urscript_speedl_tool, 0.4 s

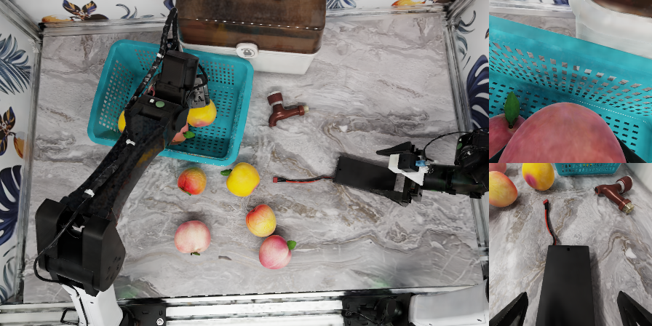R 296 720 108, -81 56 19, 24 1 97, 88. L -159 713 320, -7 80 60, 99 0 12, 71. Camera 787, -2 98 18, 100 2 0

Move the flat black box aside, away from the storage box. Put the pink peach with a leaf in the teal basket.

speedl(in_tool([0.000, 0.000, 0.000, 0.00, 0.00, 0.00]), a=5) # right
rq_move(16) # right
speedl(in_tool([-0.023, 0.005, 0.062, -0.01, 0.00, 0.00]), a=5) # left
rq_move(157) # left
